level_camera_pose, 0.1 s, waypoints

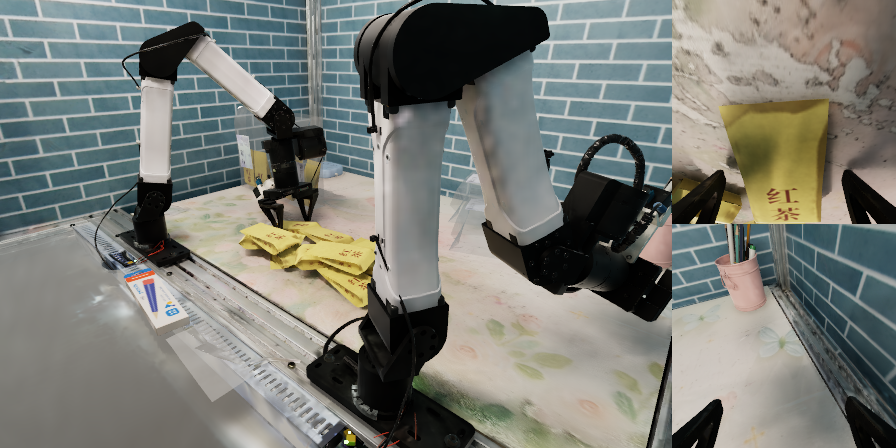R 412 281 489, 80 37 48, 48 10 -87, 92. L -100 358 865, 13 98 -13, 64 1 76, 90. Camera 377, 0 39 92, 100 0 0
R603570372580537548548510413092 L475590466513598487564501576090

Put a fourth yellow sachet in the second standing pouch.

R603570372579538548548509413092 L475590466514598488564501576048
